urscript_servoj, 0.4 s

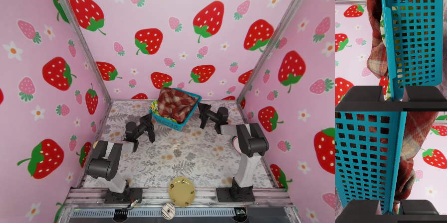R joints 7 115 59 55 -44 -90, 530 -160 190, 63 78 0, 1 -1 100, 4. L joints -10 93 33 60 33 90, 432 176 195, 73 -68 -2, -1 1 -100, 4. Camera -127 72 890, 64 -1 -77, -1 -100 0
servoj([0.1151, 1.9995, 1.0273, 0.9656, -0.7698, -1.5646]) # right
rq_move(240) # right
servoj([-0.1790, 1.6269, 0.5721, 1.0398, 0.5739, 1.5746]) # left
rq_move(242) # left

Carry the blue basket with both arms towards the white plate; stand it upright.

servoj([-0.0398, 1.9173, 0.8906, 0.9867, -0.8188, -1.5752]) # right
rq_move(255) # right
servoj([-0.3289, 1.7751, 0.7337, 1.0197, 0.5211, 1.5648]) # left
rq_move(255) # left
